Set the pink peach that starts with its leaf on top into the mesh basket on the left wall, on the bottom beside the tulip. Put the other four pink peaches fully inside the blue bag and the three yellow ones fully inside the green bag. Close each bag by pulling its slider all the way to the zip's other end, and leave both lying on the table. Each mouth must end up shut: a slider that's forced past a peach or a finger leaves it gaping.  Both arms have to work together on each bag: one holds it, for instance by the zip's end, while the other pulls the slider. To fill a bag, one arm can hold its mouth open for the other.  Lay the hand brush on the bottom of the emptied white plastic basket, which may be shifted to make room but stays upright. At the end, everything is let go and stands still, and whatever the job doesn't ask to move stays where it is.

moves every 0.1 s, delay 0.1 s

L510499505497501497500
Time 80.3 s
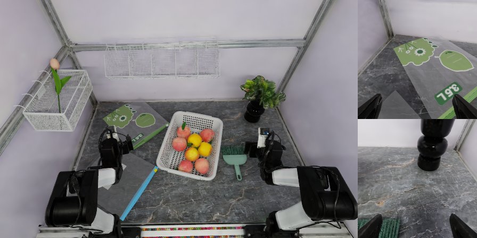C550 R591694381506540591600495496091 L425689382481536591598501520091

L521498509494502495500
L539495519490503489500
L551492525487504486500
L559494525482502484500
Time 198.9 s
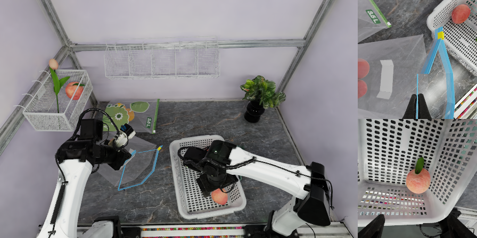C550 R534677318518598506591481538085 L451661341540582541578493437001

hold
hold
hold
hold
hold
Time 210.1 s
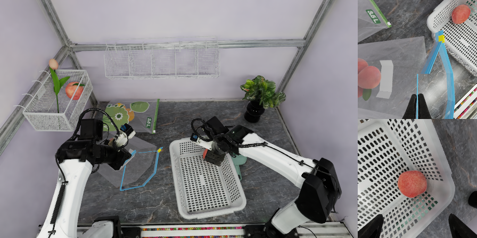C550 R536680359496591541537463585088 L451661341540582541578493438001

R501499496
R501499498
hold
hold
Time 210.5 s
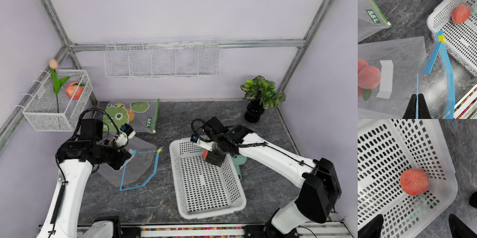C550 R536680358497592540536464586088 L451661341540582541578493438001

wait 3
R500510503
R500521507
R499539513
R498552519500499500500
R496555523
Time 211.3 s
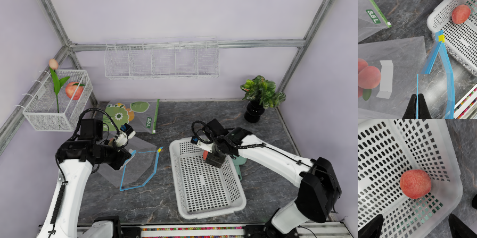C550 R537686359496592540536464586088 L451661341540582541578493438001

R494552523
R494541522
R494535520502500502500
R496525514
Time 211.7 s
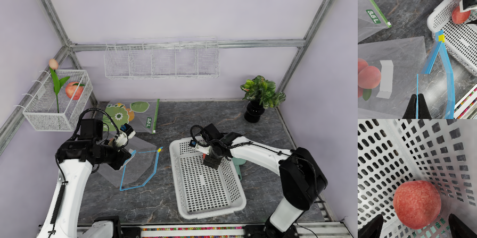C550 R536700365496592539535464586088 L451661341540582541578493438001

R498518508
R499513503
R501512501
R502512500
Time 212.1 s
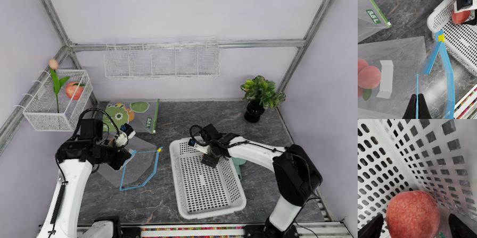C550 R535702367495591541536463586088 L451661341540582541578493438001

R502512499
R502508499
R501504499
hold
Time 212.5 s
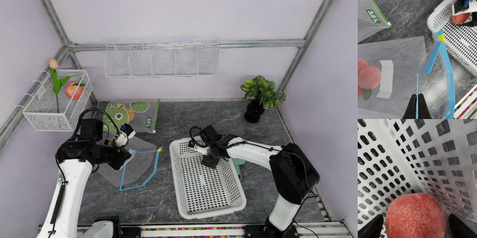C550 R535705367496592540536464586088 L451661341540582541578493438001

hold
hold
hold
R500500500500500500460
R500500500500500500460
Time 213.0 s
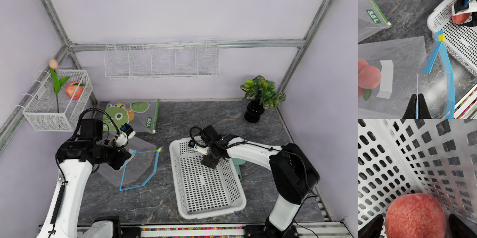C550 R535705367496592540536464586081 L451661341540582541578493438001

R500500500500500500473
R500500500500500500474
R500500500500500500474
R500500500500500500474
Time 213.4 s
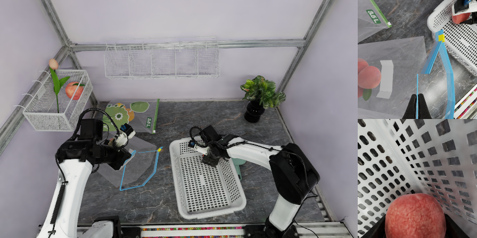C550 R535705367496592540536464586071 L451661341540582541578493438001

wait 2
R501488494
R502476489
R503455482
R503434478
R492417478504500503490
R484411477505501505490
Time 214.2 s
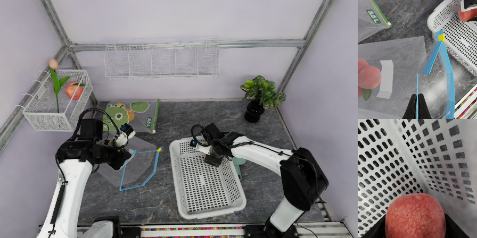C550 R536695363496592539535465587071 L451661341540582541578493438001

R468428468508503511490
R456446459511505516490
R447460452511506522490
R442463455511508528490
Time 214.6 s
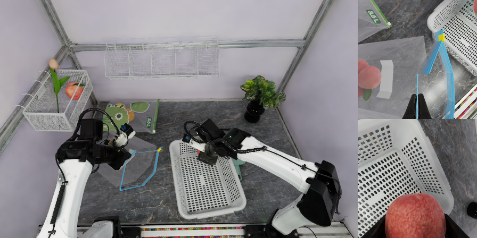C550 R520673351481586547537461585071 L451661341540582541578493438001

R441460460510510534490
R439455462509511538490
R439450460506510541490
R439446458503509543490
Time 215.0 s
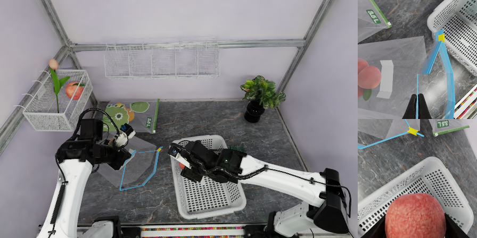C550 R504667336463577552546466582071 L451661341540582541578493438001

R440445460499508546490
R439444462495507549490
R437451489502505547490
R434457514510505544490
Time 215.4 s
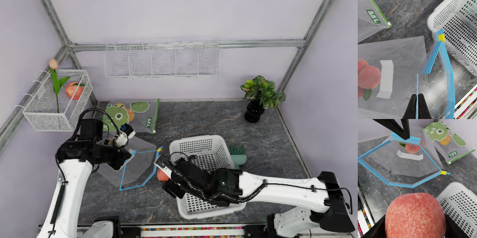C550 R485657322438559552556487582071 L451661341540582541578493438001

R438473532513505536490
R445482537513504529490
R457485535511503524490
R463486528510501521490
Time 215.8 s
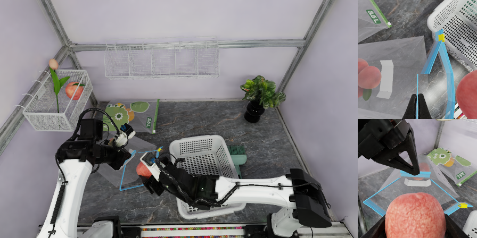C550 R466660331427536558561495579071 L451661341540582541578493438001

R472493517508500517490
R480502510506499514490
R485508507504499511490
R487515508502500508490
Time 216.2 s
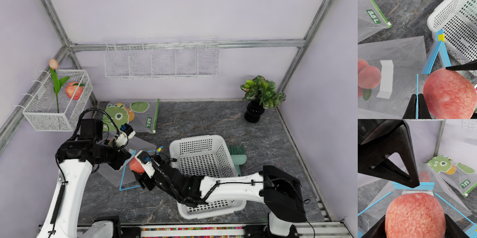C550 R460666335424528559561497579071 L451661341540582541578493438001

R485515510500500505490
R484514511499500503490
R487501508499500505490
R489488505501501507490
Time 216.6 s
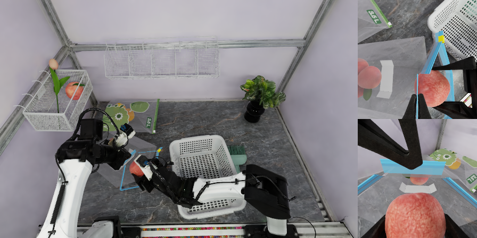C550 R457676337425531558560496580071 L451661342539582541578494438001

R492483504501501507490 L502500498
R493483504501501507490 L501500498
R493483504501501507490 L501500498
R493483504501501507490 L501500498
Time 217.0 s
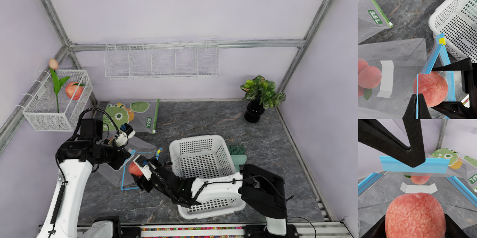C550 R456677337425531558560496580071 L451661342539582541578494438001

R495485503501501506490 L502500498
R497489502500501505490
R498494501
R499497501
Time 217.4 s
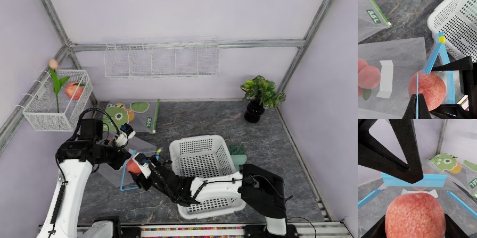C550 R455673338423526559561499579071 L451661341540582541578493438001

hold
hold
R501502500
R501502500
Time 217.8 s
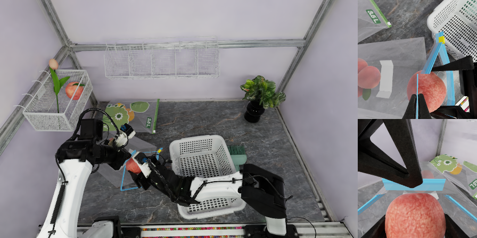C550 R455672338423526559561500579071 L451661341540582541578493438001

hold
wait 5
R501502499500500499515
R500502499500500499515
R500502499500500499513
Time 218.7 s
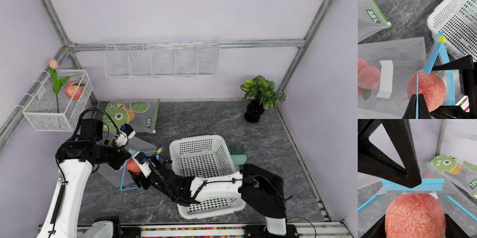C550 R455672338424525559561500579084 L451661341540582541578493438001

hold
hold
hold
hold
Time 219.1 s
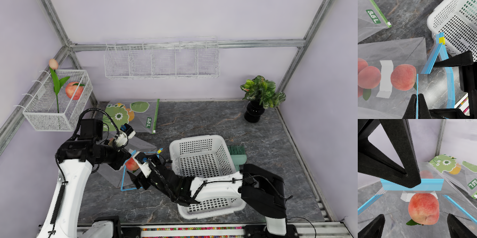C550 R455672339424525560561500579085 L451661341540582541578493438001

hold
R507490495501500500500
R513479490502500501500
R523462484
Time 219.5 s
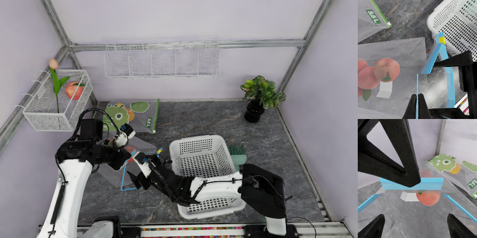C550 R455673339425526560562499578085 L451661341540582541578493438001

R530445476
R542436477497494503500
R553442483492488502500
R567470499485477500500
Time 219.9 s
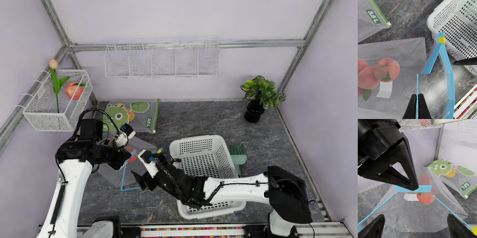C550 R464658333422524558560501580085 L451661341540582541578493438001

R574495513478468499500
R558513513467474499500
R534518498458480499500
R513514481451487500500
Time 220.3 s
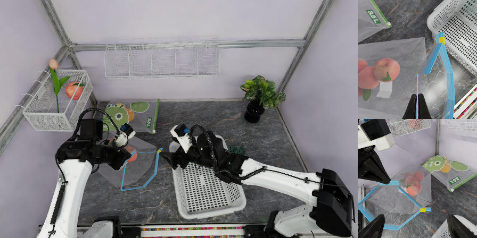C550 R489653346415535539548523584085 L451661341540582541578493438001

R509505485449494501500
R512503497447502500500
R516507503445505499500
R516510503444506498500
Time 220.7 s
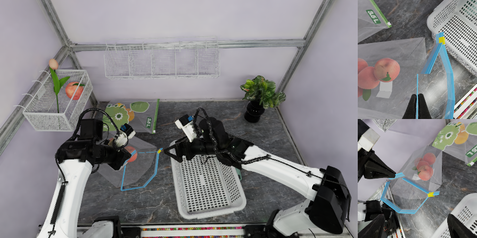C550 R490653347414545523547555569085 L451661341540582541578493438001

R516509502444506498500
R515506502444507498500
R515503501444507498500
R514502500444507498500
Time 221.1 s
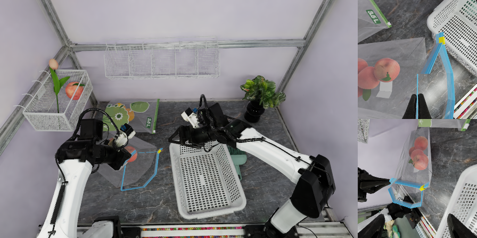C550 R495655354417555507554579527085 L451661341540582541578493438001

R513502499444507499500
R510502495445507499500
R507501493447507499500
R493505493460504500500
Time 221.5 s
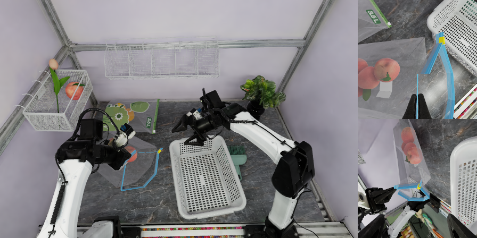C550 R498658361418555486557579475085 L451661341540582541578493438001

R481508496472501501500
R474510495483500502500
R470509494490499502500
R477501491494498503500
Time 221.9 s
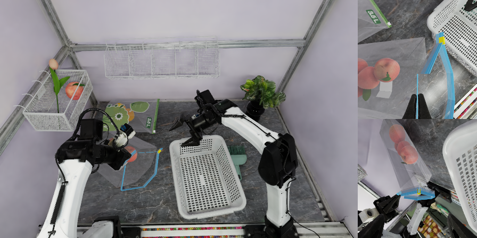C550 R494663363418553479557570457085 L451661341540582541578493438001

R486495494497498504500
R494491497499499504500
R497490497499499504500
R498491497499498504500
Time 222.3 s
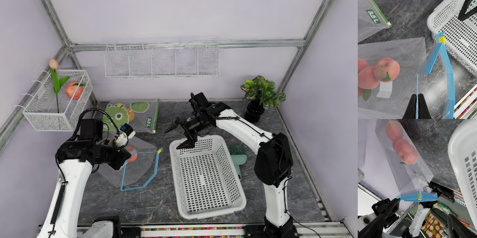C550 R489665362418553477557569456085 L451661341540582541578493438001

R498492496499498503500
R498492496499498503500
R499494497
R500496497
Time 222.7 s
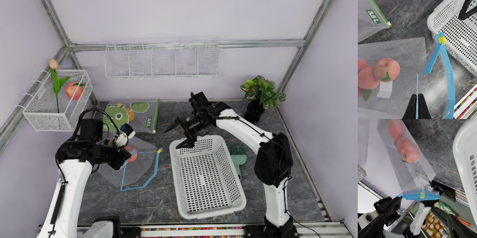C550 R489663362417550476555571456085 L451661341540582541578493438001

R500498498
hold
hold
hold
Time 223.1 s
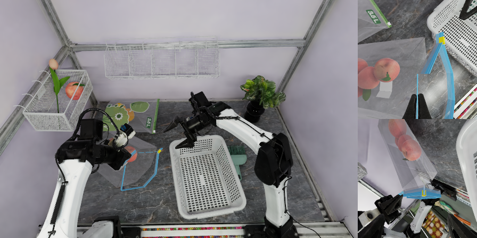C550 R489663361417549476555571456085 L451661341540582541578493438001

hold
hold
R494509498500500500460
R488518497501500500460
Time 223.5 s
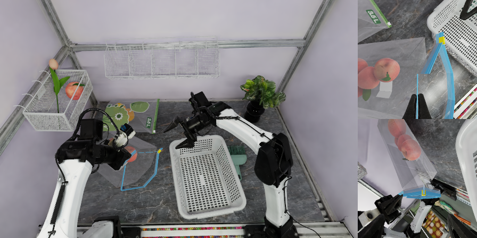C550 R489663361417550475555571455076 L451661341540582541578493438001

R482526495501500500464
R479532494500500500485
R479529497501501499493
R481526501
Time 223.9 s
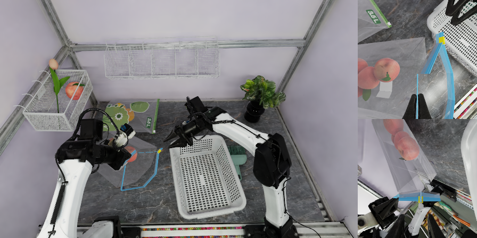C550 R484667358417548474555571457032 L451661341540582541578493438001

R482524502501503499500
R483523501500503498500
R488520502500503498500
R492517503500503498500
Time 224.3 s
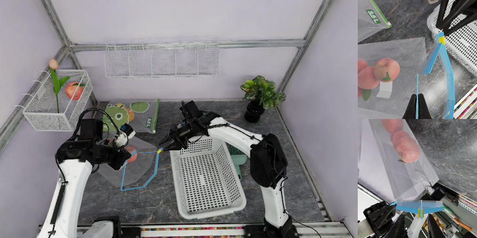C550 R478671357416548474555572457032 L451661341540582541578493438001

R497515504500503498500
R499515504500502497500
R499515503500502497500
R499515503499502497500
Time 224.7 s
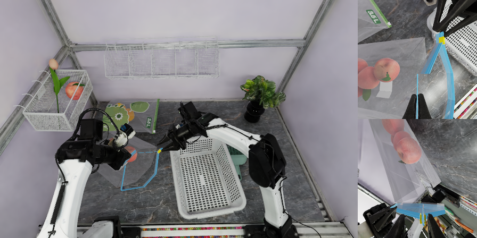C550 R478671357416548475554572457032 L451661341540582541578493438001

R499513502
R500510501
R500505500
hold
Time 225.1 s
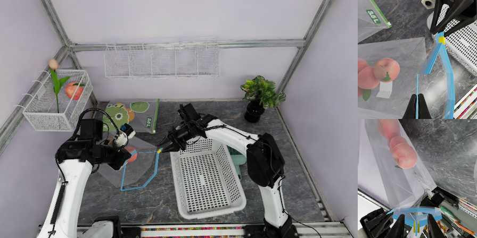C550 R478675358417550476555571456032 L451661341540582541578493438001

hold
hold
hold
hold
R500499499500500500468
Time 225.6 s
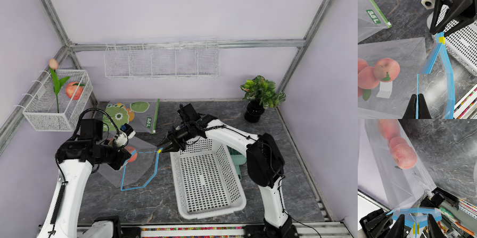C550 R478675358417550476555571456032 L451661341540582541578493438001

R500499499500500500468
R500499499500500500486
hold
hold
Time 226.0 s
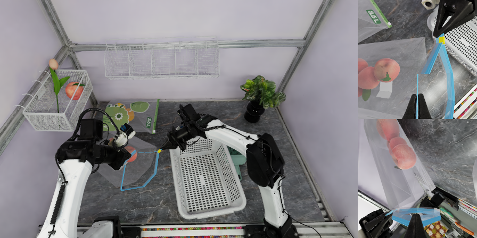C550 R478675358417550476555571456001 L451661341540582541578494438001

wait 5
L500500500500500500534
L500500500500500500534
L500500500500500500521
hold
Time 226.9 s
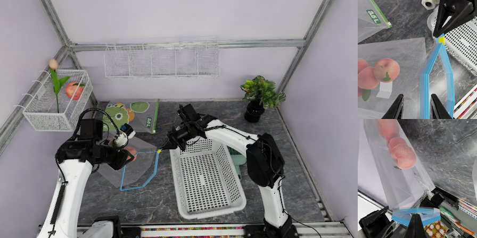C550 R478675358417550476555570455002 L451661341540582541578494438033

hold
hold
L501494499504500505500
L502489498508500510500
L504478498515499519500
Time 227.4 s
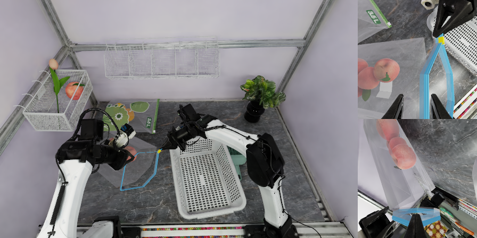C550 R478675358417550476555570455002 L452660341538582542577497436033

L502471500521498526500
R506491504500502500499 L512464508524499525500
R512484508500505500499 L519458517526500522500
R519475512499508499499 L529456526526501517500
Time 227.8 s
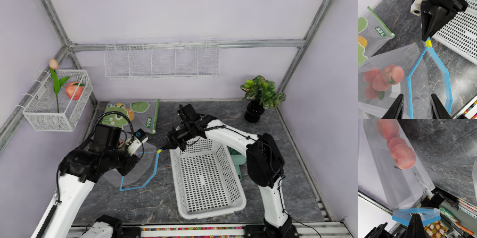C550 R478675358417550476555570455002 L461652338526580554566526430033

R524467514499510499499 L536457531525502513500
R528463518499512498499 L540465536524504510500
R529463519499513498499 L542471537524506508500
R528465518498513497499 L542478537524509506500
